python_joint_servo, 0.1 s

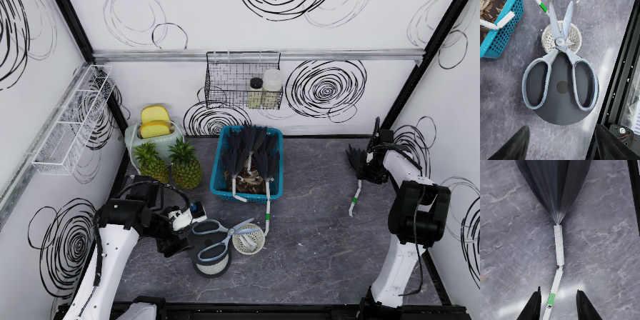R joints -13 120 97 -49 2 5, 465 -415 88, 30 -10 -95, -30 -95 1, 37. L joints -7 62 65 -78 28 61, 187 207 220, 16 -50 -85, -95 -33 1, 66. Camera -123 60 929, 63 0 -78, -1 -100 0
right.servo_j([-0.234, 2.088, 1.696, -0.854, 0.031, 0.085])
right.gripper.move(0.037)
left.servo_j([-0.113, 1.082, 1.133, -1.363, 0.497, 1.069])
left.gripper.move(0.066)

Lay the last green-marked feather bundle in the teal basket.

right.servo_j([-0.235, 2.099, 1.699, -0.844, 0.030, 0.081])
right.gripper.move(0.039)
